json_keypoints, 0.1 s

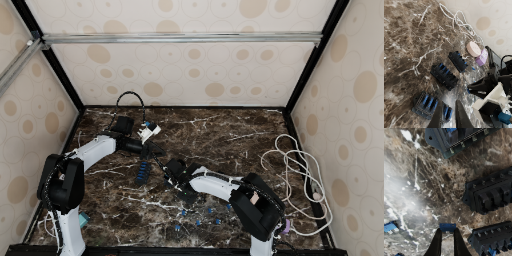R 260 -74 46, 23 -5 -97, 83 -51 22, 16. L 393 43 139, -3 -90 -43, -79 -24 56, 15. Camera -100 -74 929, 62 -1 -79, -2 -100 -1
{"right": {"points": [232.3, -68.5, 162.5, 245.5, -64.8, 41.9, 275.3, -83.2, 50.0]}, "left": {"points": [397.0, 151.2, 191.1, 379.7, 38.8, 148.9, 407.2, 47.3, 129.3]}}

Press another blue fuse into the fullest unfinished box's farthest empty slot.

{"right": {"points": [236.2, -62.3, 194.5, 285.9, -50.0, 84.9, 302.5, -72.8, 93.9]}, "left": {"points": [393.1, 142.7, 190.3, 373.0, 30.7, 148.5, 401.5, 38.8, 128.3]}}
